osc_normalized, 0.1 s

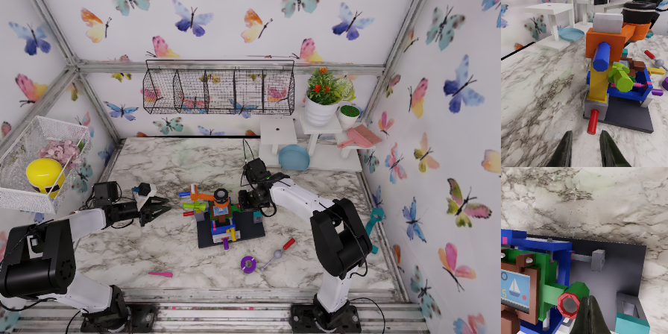R 339 -65 103, 26 37 -89, 28 -91 -29, 0. L 318 212 132, 40 -85 -34, -90 -43 0, 29. Camera -125 -75 881, 63 -1 -77, 0 -100 1

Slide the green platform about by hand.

[0.000, 0.000, 0.000, 0.000, 0.000, 0.000, 1.00, 0.000, 0.000, 0.000, 0.000, 0.000, 0.000, 0.39]
